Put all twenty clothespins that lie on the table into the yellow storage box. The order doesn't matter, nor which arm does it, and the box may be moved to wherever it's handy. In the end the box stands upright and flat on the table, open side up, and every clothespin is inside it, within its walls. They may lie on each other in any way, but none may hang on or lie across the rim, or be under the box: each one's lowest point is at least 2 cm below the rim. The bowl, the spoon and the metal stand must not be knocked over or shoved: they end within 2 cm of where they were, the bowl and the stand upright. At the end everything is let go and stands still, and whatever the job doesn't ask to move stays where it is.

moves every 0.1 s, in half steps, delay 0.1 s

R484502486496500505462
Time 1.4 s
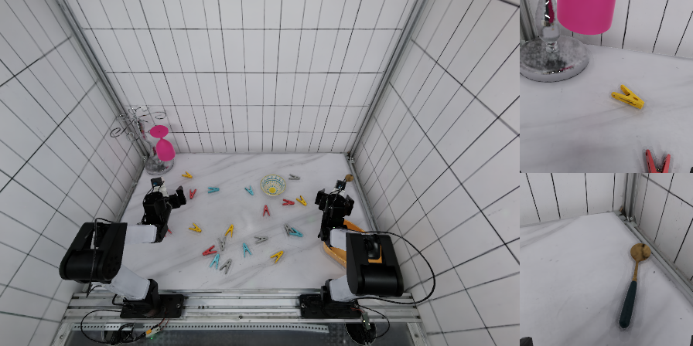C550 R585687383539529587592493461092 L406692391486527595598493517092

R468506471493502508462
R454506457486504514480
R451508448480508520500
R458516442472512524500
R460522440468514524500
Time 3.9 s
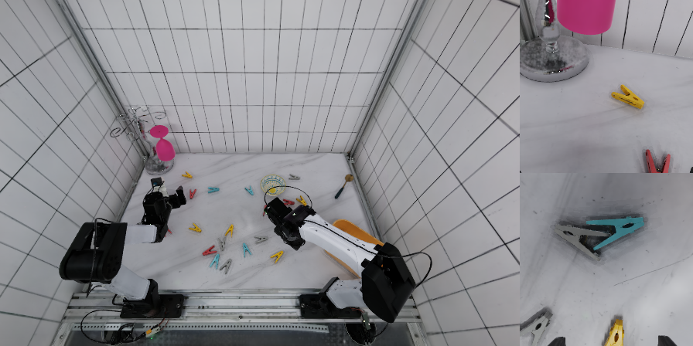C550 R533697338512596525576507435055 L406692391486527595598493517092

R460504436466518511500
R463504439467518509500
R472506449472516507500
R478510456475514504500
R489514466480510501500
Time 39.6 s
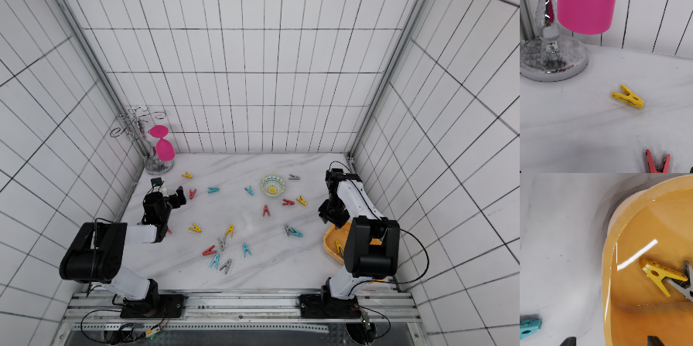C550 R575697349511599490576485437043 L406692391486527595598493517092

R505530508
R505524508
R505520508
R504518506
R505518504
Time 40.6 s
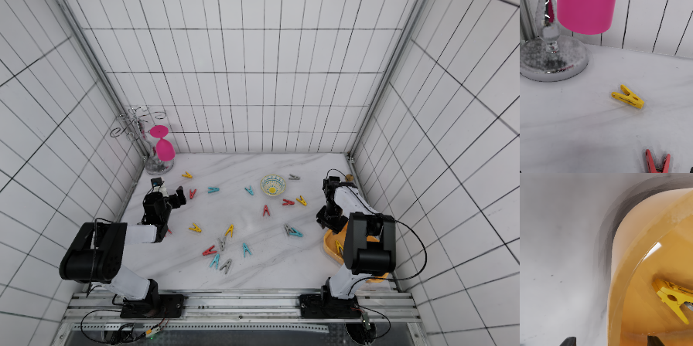C550 R575707349512599490576485437043 L406692391486527595598493517092

R505500504
R506500502
R506500502
R506500502
hold
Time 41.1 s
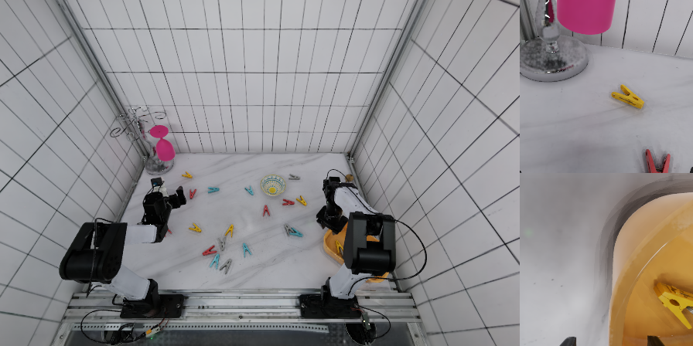C550 R576707349512599491576485436043 L406692391486527595598493517092

hold
hold
hold
R500498500499500502460
R500498500499500502460
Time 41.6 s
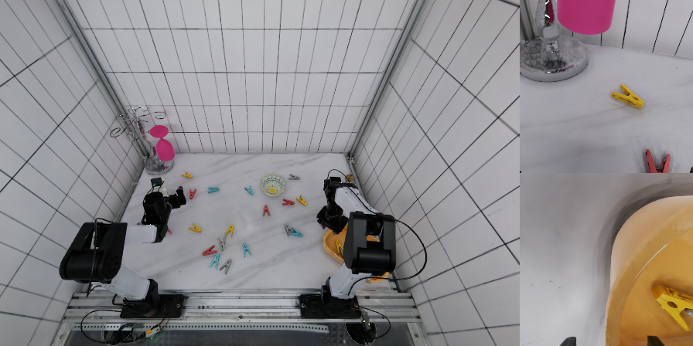C550 R576707349512599491576485437032 L406692391486527595598493517092

R499498502499500502480
R497498501502500501495
R497498501502500501495
R497498501500500500495
R497476501
R497452501
R486434497500496500495
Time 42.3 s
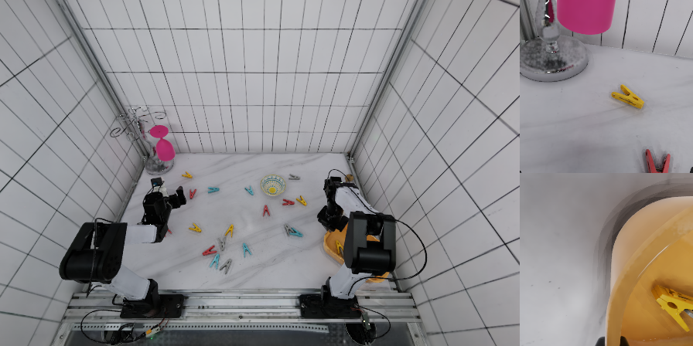C550 R576706349511599491576485437006 L406692391486527595598493517092

R475428487500492500495
R478446479499494502495
R484462479
R493476485
R495484490
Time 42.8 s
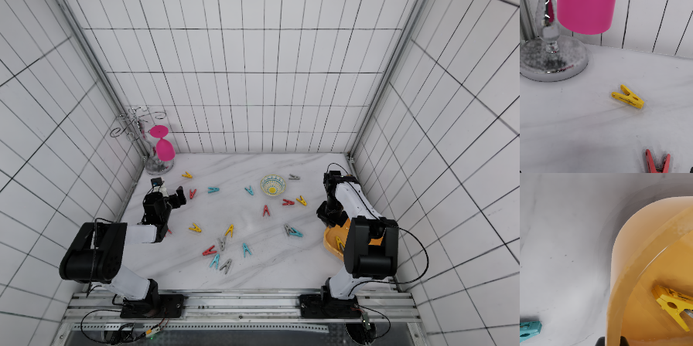C550 R574699349511599491578486439006 L406692391486527595598493517092

R496484494
R497484497
R497484497
R498488499
R498494499
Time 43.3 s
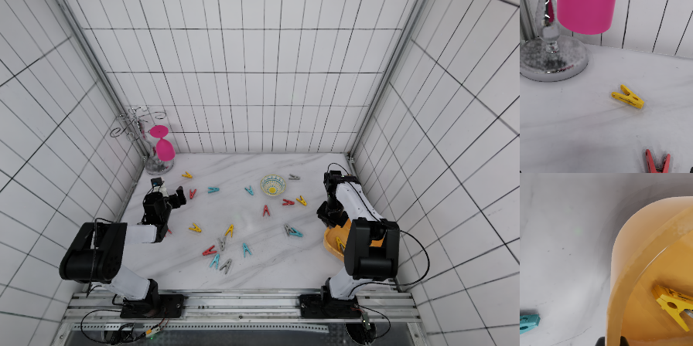C550 R574697348511599491578486439006 L406692391486527595598493517092

hold
hold
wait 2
R481500493500492500495
R462498486500484500495
R446498478500478500495
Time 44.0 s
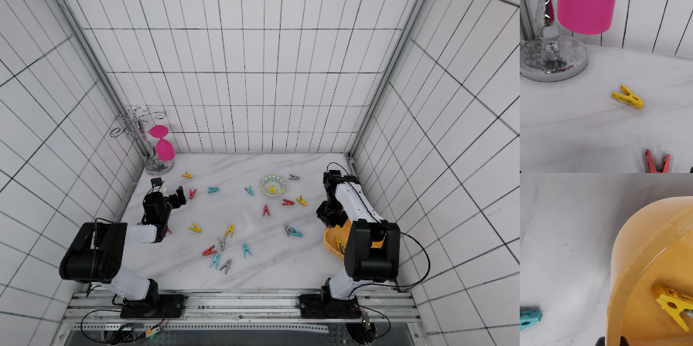C550 R572696348511599492579486441006 L406692391486527595598493517092

R442502468498476499495
R440508461494476498495
R441512459494476498495
R442512459494476498495
R447510459496476499495
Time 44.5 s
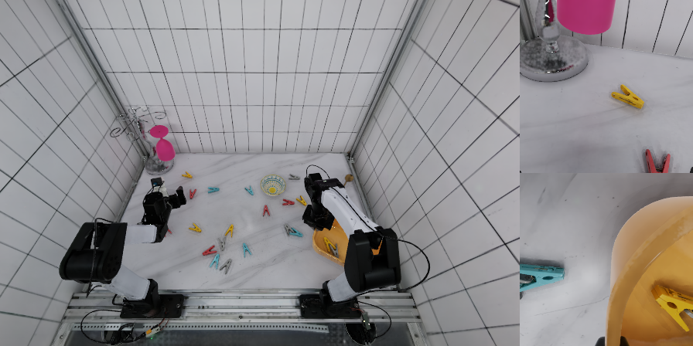C550 R558695345512599496589487457006 L406692391486527595598493517092

R446508461496476499495
R446510461496476499495
R446510463494478498495
R445512465494480498495
R444512467494484498495
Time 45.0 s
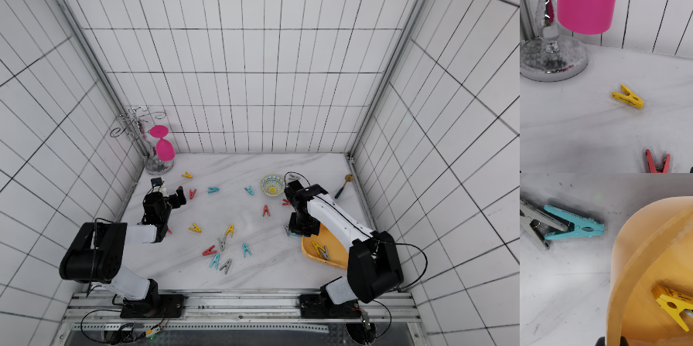C550 R545695340513599499596487475006 L406692391486527595598493517092

R444512467494484498495
R443512468494486498495
R443512470495486496495
R441512474495486496495
R438510477497484497495
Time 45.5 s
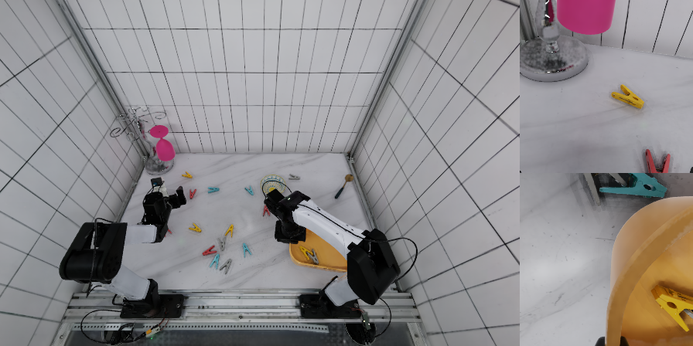C550 R530695334513599500599487491006 L406692391486527595598493517092

R440510478497486497495
R440510478497488497495
R440512478497492497495
R439514475
R441516474497498497495
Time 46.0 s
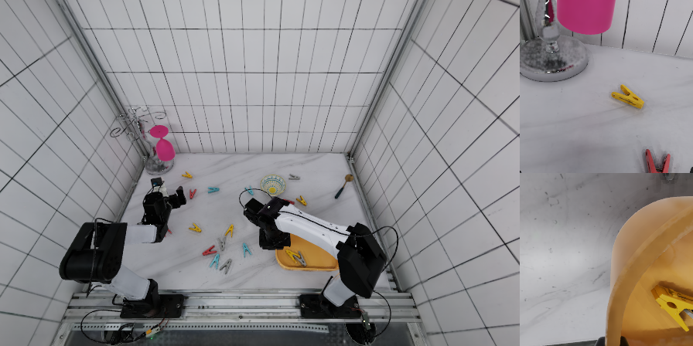C550 R518696330513599502599487502006 L406692391486527595598493517092

R441518474
R448520479
R454524481498502499495
R468530488
R476534491
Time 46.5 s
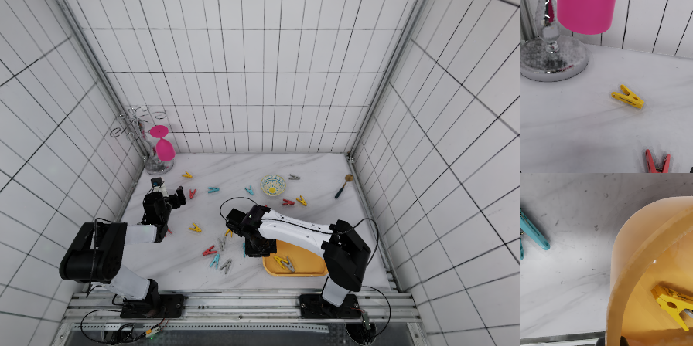C550 R507697324514599502599486505006 L406692391486527595598493517092

R484538496
R491540497
R498540495
R502542494496502494495
R503542492496500494495
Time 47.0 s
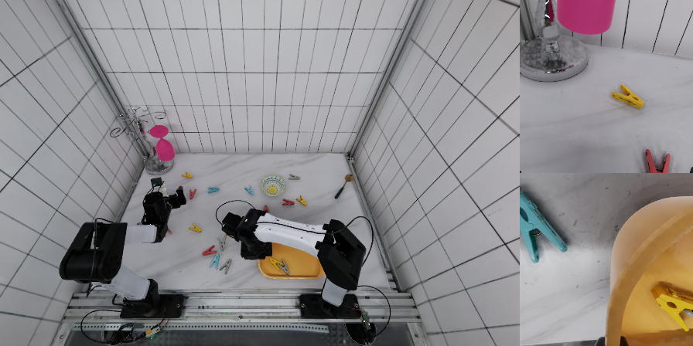C550 R504701324512599502599488503006 L406692391486527595598493517092

R503542492496500494495
R505540493496500494495
R505540493498500495495
R507534494498500495495
R507530494496500494495
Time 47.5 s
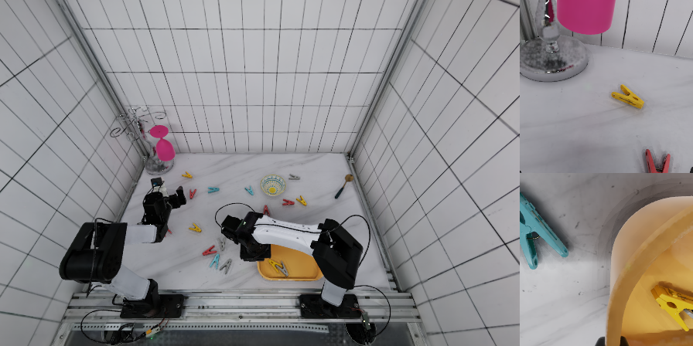C550 R503704323512599502599488503006 L406692391486527595598493517092

R508524496496500494495
R508524496496500494495
R508522496496500494495
R508522496496500494495
R510520495498500495495
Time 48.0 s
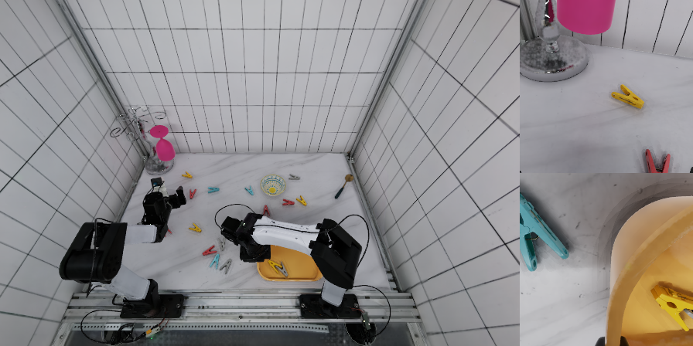C550 R503705323512599502599487504006 L406692391486527595598493517092

R508512496
R503506499
hold
hold
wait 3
R497502501500500500527 L511506510489500500462
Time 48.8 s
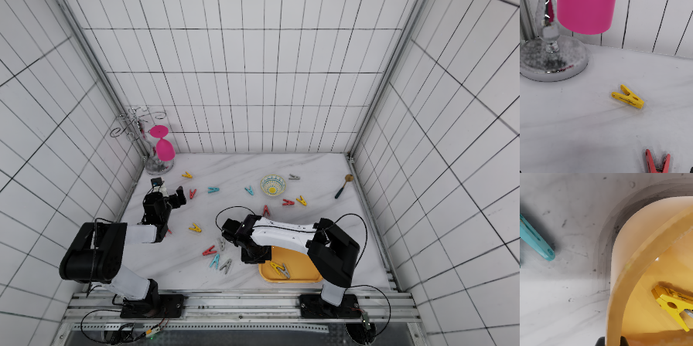C550 R505707322515599501599485504006 L406692391486527595598493517092

R499502502500500500527 L520510520477502500462
R500500500500500500520 L527512525463502501479
L522516521452502502500
R504474500 L516530508444500503500
R504448500498502499500 L513540499437500502500
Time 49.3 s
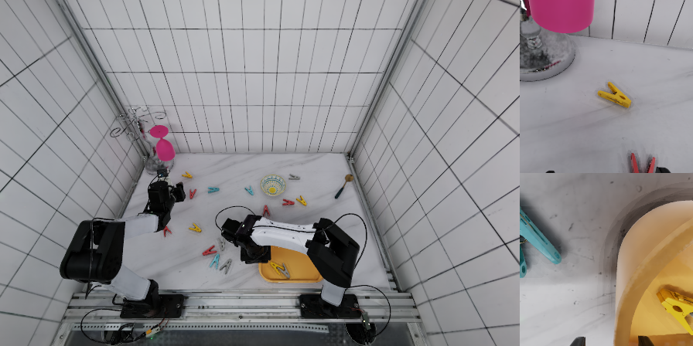C550 R504708323514599501599486504032 L411690397489542590599496514054

R492428510499506502500 L515548493434502501500
R478414524500508504500 L516556491429504501500
R468434535500510504515 L516560485427504501500
R467460543499512502515 L520556482427506501500
R469490544496512499508 L523552479430508500500
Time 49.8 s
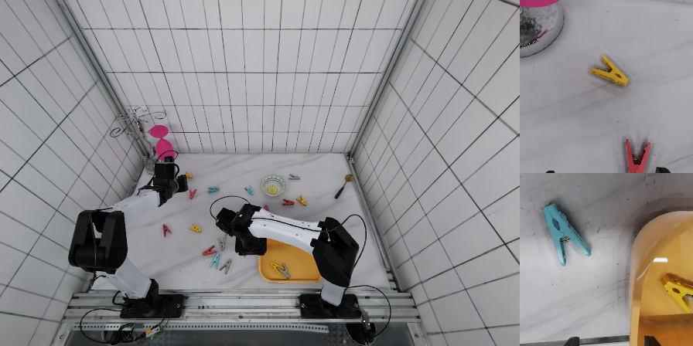C550 R498697327510599503599490501043 L413691402490566575599501513054

R466498545496512499500 L524548477430508498500
R460494549497512503500 L522546474430508498500
R455490552498512506500 L523544472430508498500
R455492552498512506500 L522544470429510497500
R457494548499512504500 L523542466429510497500
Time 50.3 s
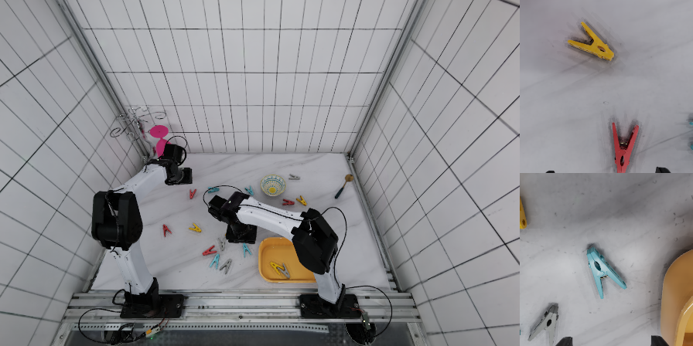C550 R489698339509600502599491493047 L418695407495588547600502507054

R457496548497512503500 L519544460429512495500
R457496548497512503500 L517546453429512495500
R459498549496512505500 L513546447437512496500
R461498547496512505500 L508544443444510496500
R468498541497512503500 L503538441454508498500
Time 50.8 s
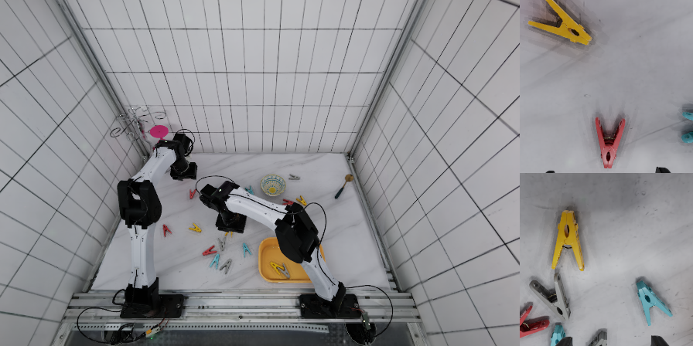C550 R479699349506600502599494486047 L421700409499598520600501502054

R472498536497512503500 L502532449462506499500
R480502527496510500500 L501528458470506500500
R484506520496508500500 L501528464477504500500
R491512514496506500500 L499530468481504499500
R497516508496506500500 L500530472483502500500
